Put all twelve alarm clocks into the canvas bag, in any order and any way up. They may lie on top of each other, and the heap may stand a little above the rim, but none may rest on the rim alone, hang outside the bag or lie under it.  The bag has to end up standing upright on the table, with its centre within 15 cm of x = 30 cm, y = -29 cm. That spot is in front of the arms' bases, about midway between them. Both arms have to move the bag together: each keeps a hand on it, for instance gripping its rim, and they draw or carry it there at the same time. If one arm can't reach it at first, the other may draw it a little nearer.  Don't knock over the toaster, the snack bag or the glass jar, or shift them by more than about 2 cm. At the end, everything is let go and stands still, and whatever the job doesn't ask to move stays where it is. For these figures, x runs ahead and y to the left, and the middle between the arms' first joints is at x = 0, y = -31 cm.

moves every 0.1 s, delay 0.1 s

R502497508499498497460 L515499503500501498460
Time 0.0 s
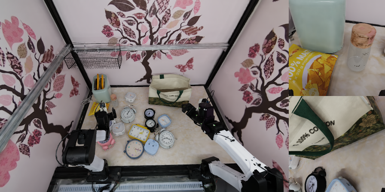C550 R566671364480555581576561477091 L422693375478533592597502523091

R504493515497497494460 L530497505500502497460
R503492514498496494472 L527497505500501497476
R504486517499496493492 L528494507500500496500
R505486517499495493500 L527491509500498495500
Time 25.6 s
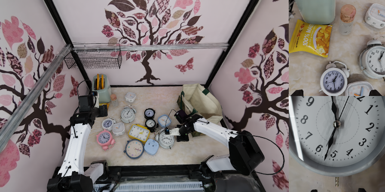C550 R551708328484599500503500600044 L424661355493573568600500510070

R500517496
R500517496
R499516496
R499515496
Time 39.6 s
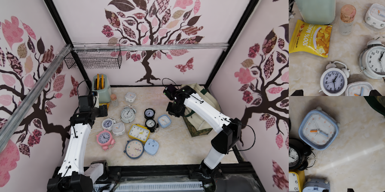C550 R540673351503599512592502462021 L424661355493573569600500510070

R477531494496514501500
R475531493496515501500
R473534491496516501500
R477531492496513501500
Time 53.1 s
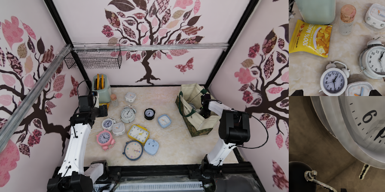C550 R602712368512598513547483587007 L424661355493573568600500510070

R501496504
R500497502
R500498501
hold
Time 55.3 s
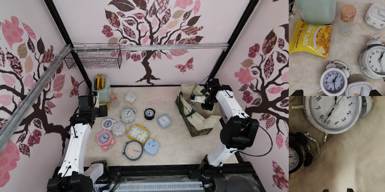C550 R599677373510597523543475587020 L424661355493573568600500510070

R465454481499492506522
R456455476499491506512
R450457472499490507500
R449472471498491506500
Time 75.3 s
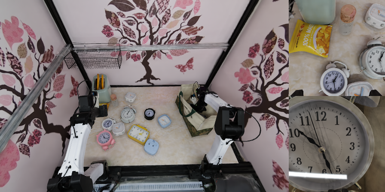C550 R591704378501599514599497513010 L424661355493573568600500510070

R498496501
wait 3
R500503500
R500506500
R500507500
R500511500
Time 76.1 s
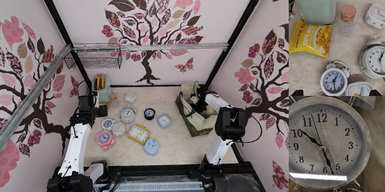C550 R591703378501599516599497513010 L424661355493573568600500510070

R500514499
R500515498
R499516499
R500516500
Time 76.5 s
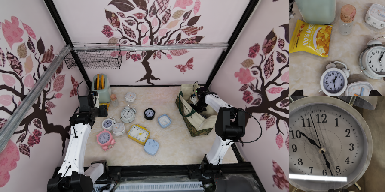C550 R591704378501599516599497513010 L424661355493573568600500510070

R500517500
R500519499
R500500500500500500491
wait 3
R500501500500500500530
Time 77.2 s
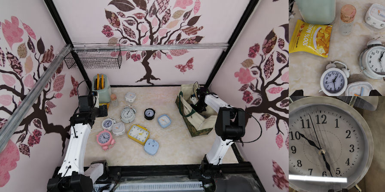C550 R591705378501599517599497513010 L424661355493573568600500510070

R500501500500500500530
R500501500500500500523
hold
hold
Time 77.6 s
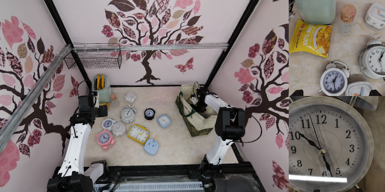C550 R591705378501599517599497513038 L424661355493573568600500510070

hold
R500491499499500500500
R499482499
R497465500
R496453501501500501500
R493446499
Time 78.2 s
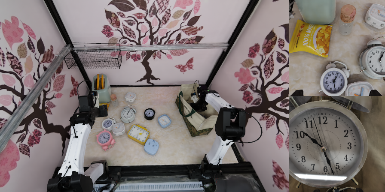C550 R591699379501599517599497513038 L424661355493573568599500510070

R490446495501499502500
R485449492500498502500
R482452490499498502500
R478451491499498502500
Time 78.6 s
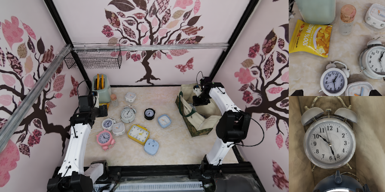C550 R589681381500597523599497513038 L424661355493573568599500510070

R476451492500498503500
R468451490501498503500
R460453489501498503500
R454468487499498503500
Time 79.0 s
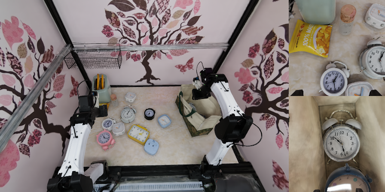C550 R583664382497596528599498516038 L424661355493573568599500510070

R454484488498499502500
R457500489496500501500
R472505494496502499500
R472505498498502499500
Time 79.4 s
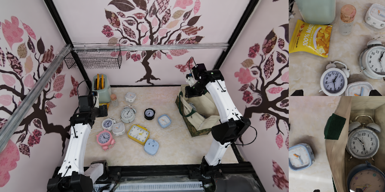C550 R565653377492595531598502521038 L424661355493573568599500510070

R469508500499502498500
R461512500499501498500
R468512502
R469515505500502498500
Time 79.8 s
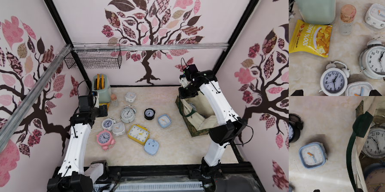C550 R554652374490595531597502523038 L424661355493573568599500510070

R468517506501502498500
R461519506502502497500
R467520506
R467524507500501497500
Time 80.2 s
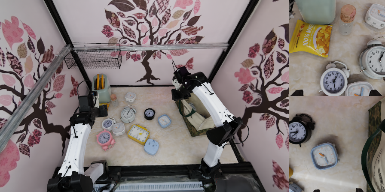C550 R543653371490594532597502524038 L424661355493573568599500510070

R467526507501502497500
R462527506501502497500
R467525506501501497500
R467525506502501498500
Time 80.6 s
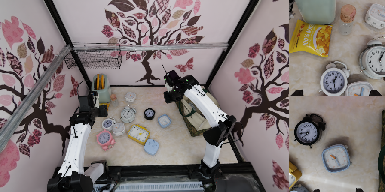C550 R532657370490594533597502525038 L424661355493573568599500510070

R466526507502502498500
R461528505502501497500
R466526505502501497500
R466526505502501497500
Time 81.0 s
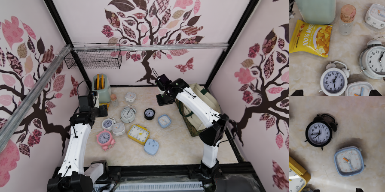C550 R522662368490594533596501527038 L424661355493573568599500510070

R466523506504502498500
R461526505504501498500
R466523505504501499500
R465523505504501499500
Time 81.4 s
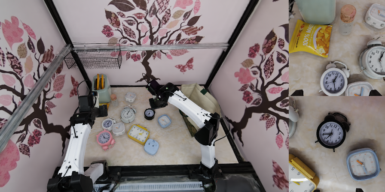C550 R511668365490594533596500528038 L424661355493573568599500510070

R465523506505501499500
R459526504505501499500
R465525504504500498500
R465525503504501499500
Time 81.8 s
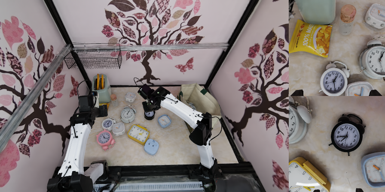C550 R501673364489593535596500530038 L424661355493573568599500510070

R465525504505501499500
R460527503505501499500
R466525502504500499500
R466527500504500499500
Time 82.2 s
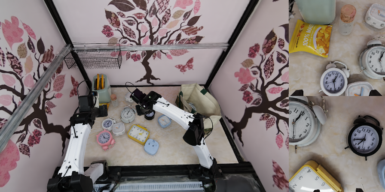C550 R491678362488592537595500531038 L424661355493573568599500510070

R467528500505501498500
R463528501506501499500
R467528501505501499500
R473528500504501498500
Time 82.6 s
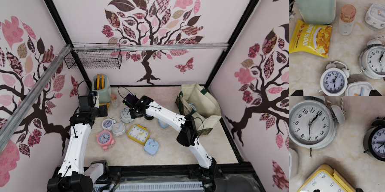C550 R480683359486591538595500533038 L424661355493573568599500510070

R478524503504501499500
R479521504505501499500
R481521502504501498500
R482521502504501498500
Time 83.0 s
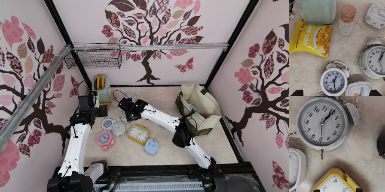C550 R474687358485591540594501533038 L424661355493573568599500510070

R486521502503501498500
R490521502503501497500
R490520503503501497500
R489519503503500497500
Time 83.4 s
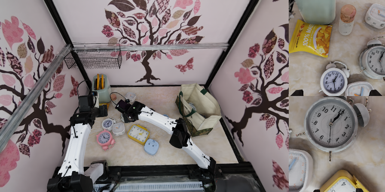C550 R470689357484590541594501533038 L424661355493573568599500510070

R489520502503500497500
R493520501502500496500
R496519502502501496500
R498518503502501496500
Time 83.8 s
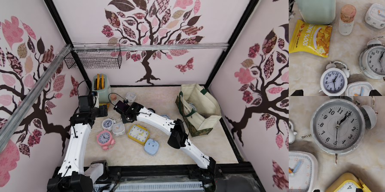C550 R468690357483589541594502534038 L424661355493573568599500510070

R500517503502501496500
R500517503502501496500
R500517503502501496500
R499517502501501496500
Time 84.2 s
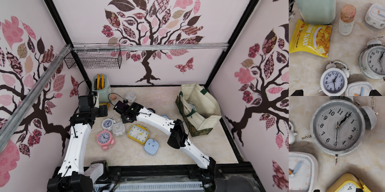C550 R468690357484589542594501534038 L424661355493573568599500510070

R499516501501500497500
R499509500
hold
R498491502
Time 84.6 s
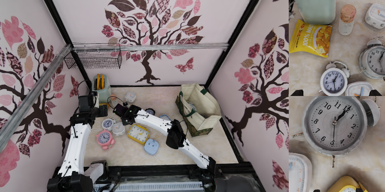C550 R468696357488590542594497533038 L424661355493573568599500510070

R499491501
R499492501
R500492500
R500492500
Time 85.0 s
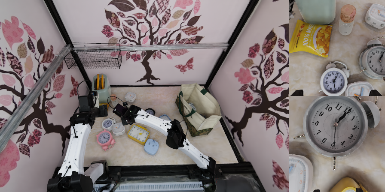C550 R467696357487589543594497533038 L424661355493573568599500510070

R500492500
R500493500
R500493500
R500493500
R500493500
R500494500
R500496500
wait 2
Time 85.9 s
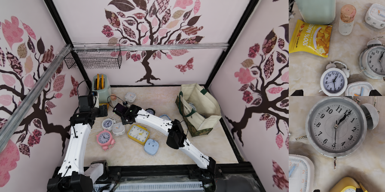C550 R467695357486589544594498533038 L424661355493573568599500510070

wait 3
R501502500
R501502499
R501512498499502499500
R500523496499503499500
R499533501499503499500
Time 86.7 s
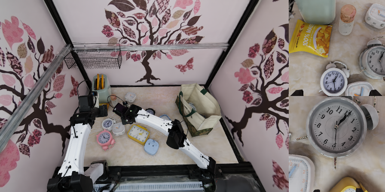C550 R467695357487589543594498533038 L424661355493573568599500510070

R496537506500503500500
R493525508501503502500
R493528511501503502500
R496534511
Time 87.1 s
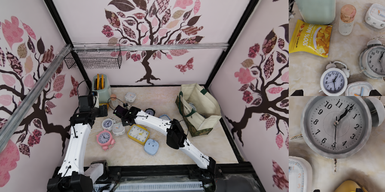C550 R467700357486589544595499532038 L424661355493573568599500510070

R497540511
R500541508498502497500
R502544508498502496500
R503542508498501496500
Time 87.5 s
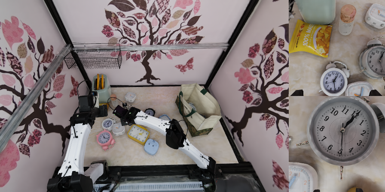C550 R464701359484588545595501532038 L424661355493573568599500510070

R502541508498501496500
R503541508498501496500
R503542508497501495500
R502540508498501496500
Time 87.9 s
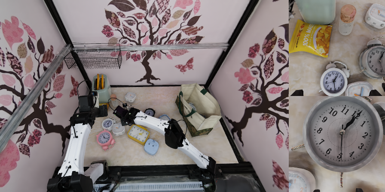C550 R464704360484588545595501531038 L424661355493573568599500510070

R502537507498501496500
R502532506498501497500
R502528505498501497500
R502527505498501497500
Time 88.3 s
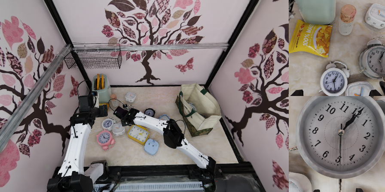C550 R464708361486588545595500531038 L424661355493573568599500510070

R502526505498501497500
R503528503498501497500
R504526502498501497500
R503517501
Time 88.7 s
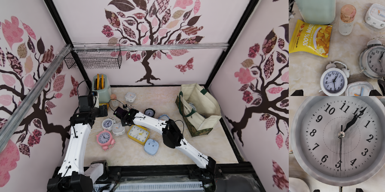C550 R464711362487589544595499531038 L424661355493573568599500510070

R501508500
R500503499
hold
R501502499
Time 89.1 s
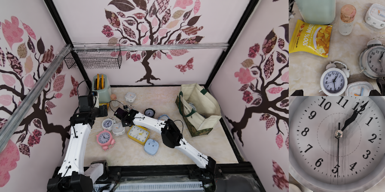C550 R465714363488589544595498530038 L424661355493573568599500510070

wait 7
R500498500
hold
R500498500
hold
hold
hold
hold
R500498500500500500462
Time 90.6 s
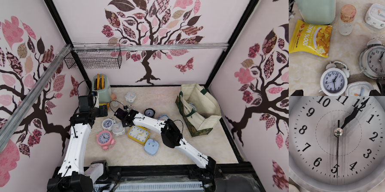C550 R465715362488589544595498530038 L424661355493573568599500510070

R500498500500500500462
R500498500500500500483
hold
hold
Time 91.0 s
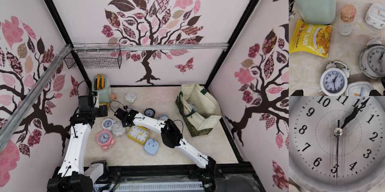C550 R465715362488589543595498530005 L424661355493573568599500510070

hold
hold
hold
hold
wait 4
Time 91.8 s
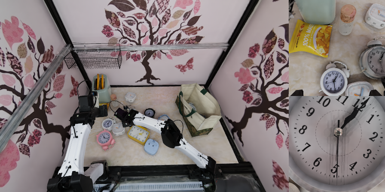C550 R465714362488590543595498530005 L424661355493573568599500510070

R497488502501500501496
R496477502502500502496
R503460501501500501496
R511446499502500500496
R524437503502499500496
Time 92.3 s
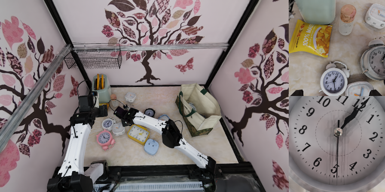C550 R465709361489591541595498531005 L424661355493573568599500510070

R536431507
R530436509503499502496
R534429514505499504496
R538430513506498504496
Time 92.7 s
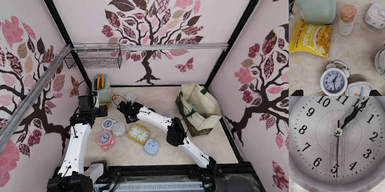C550 R474701361494593537595494531005 L424661355493573568599500510070

R549434509504496502496
R555434510504496502496
R557434512505495503496
R557437511505495503496
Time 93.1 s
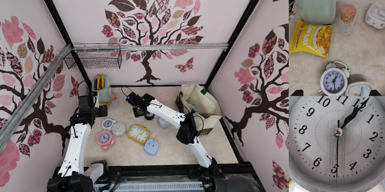C550 R488686364494593536594494533005 L424661355493573568599500510070

R551446508505494503496
R543455505505494503496
R538462503505493503496
R524470502504494503496
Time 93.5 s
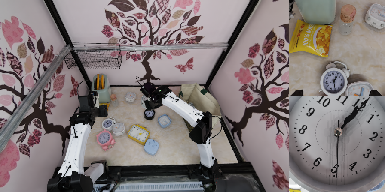C550 R508671368493593536594494534005 L424661355493573568599500510070

R524470503505495503496
R527468504505495503496
R534464503506495504496
R529466503506496504496
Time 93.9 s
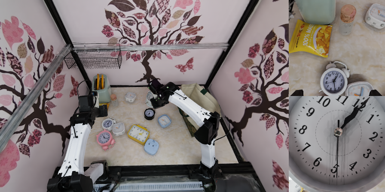C550 R516668369493594535592493538005 L424661355493573568599500510070

R530465502507496504496
R530467502506495504496
R534469502506494503496
R527473502506496503496
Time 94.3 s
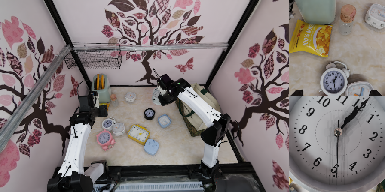C550 R529661371492593535592494539005 L424661355493573568599500510070

R529473502506495503496
R529472501506494503496
R534472501506494504496
R527474501506495503496
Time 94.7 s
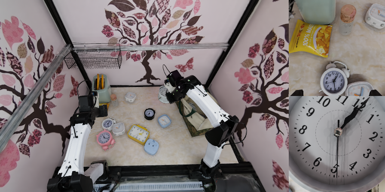C550 R540657372491594534591494541005 L424661355493573568599500510070

R528474501507495503496
R529476500506493503496
R533474501506493504496
R526475501507494504496
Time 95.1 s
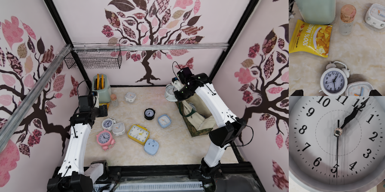C550 R551654373491594533590494543005 L424661355493573568599500510070

R527475501508494503496
R526474502508492504496
R531473502508491504496
R523474502509493504496
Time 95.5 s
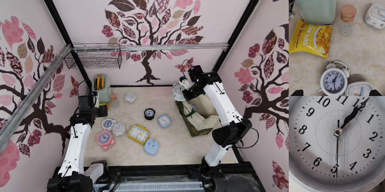C550 R563653374491595531590494544005 L424661355493573568599500510070

R524477502509493503496
R524480500508491503496
R524481500508491504496
R531484501508491503496
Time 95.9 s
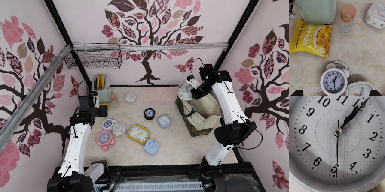C550 R575652374490595530588495546005 L424661355493573568599500510070

R532488503508490503496
R525489503507489503496
R520501502505488503496
R515513502502487502496
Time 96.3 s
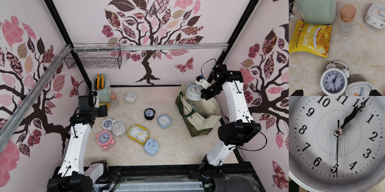C550 R588652374490595530587494549005 L424661355493573568599500510070

R510519503501487503496
R505528505500488503496
R500533509501488503496
R496532512502489503496
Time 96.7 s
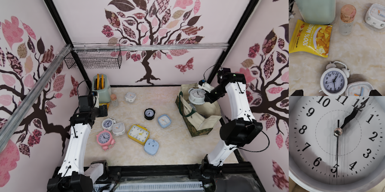C550 R594660371488597523583497556005 L424661355493573568599500510070

R496533516503491503496
R497534520504493503496
R497529520504494503496
R496530522503495503496
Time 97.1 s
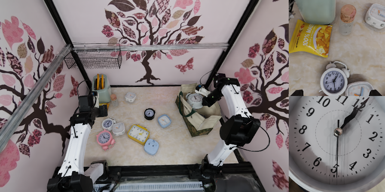C550 R595671372488598517578499562005 L424661355493573568599500510070

R495528524503496503496
R494527523503497503496
R494520518503497503496
R494517513504497503496
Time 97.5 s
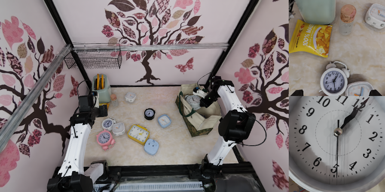C550 R596680377487598515577500564005 L424661355493573568599500510070

R494515511504498502496
R493515510504498502496
R493513510504498503496
R493512510504498503496
